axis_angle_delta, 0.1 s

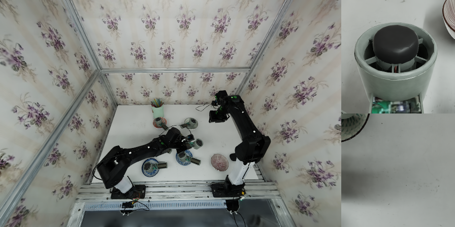R 372 -243 229, 19 9 -98, 4 -100 -9, 37. L 238 -72 157, 22 -80 -56, -98 -18 -12, 36. Camera -122 58 896, 65 -2 -76, -2 -100 1

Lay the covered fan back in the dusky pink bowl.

right position: 1.0 -1.2 1.6; rotation: 0.27 -0.86 -0.43 3.5; gripper: 3.7
left position: -1.2 -3.5 -1.0; rotation: 0.19 0.23 -0.95 10.8; gripper: 0.0
